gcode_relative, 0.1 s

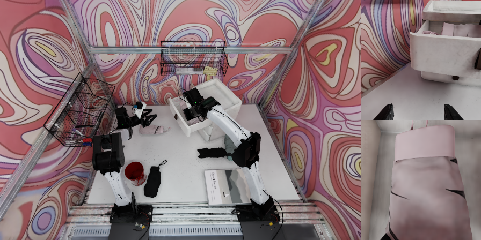R 478 8 205, 56 20 -80, 43 -90 8, 48. L 492 229 193, 57 -81 -9, -82 -58 1, 48. Camera -131 68 882, 64 0 -77, -1 -100 0

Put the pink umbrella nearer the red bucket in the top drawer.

T1 G91 G1 X0.4 Y0.2 Z1.1 A0.0 B-0.3 C0.0 S64.3
T2 G91 G1 X0.0 Y0.0 Z0.0 A0.0 B0.0 C0.0 S48.0
